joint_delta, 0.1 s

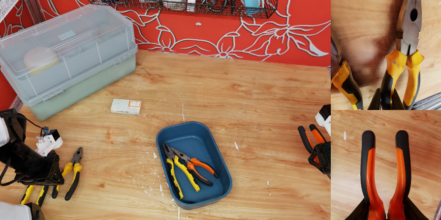R joints -17 70 52 -53 -14 -34, 260 -346 138, 39 12 -91, 32 -95 1, 46. L joints 26 76 33 -54 19 23, 159 321 31, 3 -33 -94, 6 -94 34, 16. Camera -109 1 724, 62 7 -78, 13 -99 1

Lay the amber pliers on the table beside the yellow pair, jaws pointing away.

R500500500500500500456 L490506478529534493484
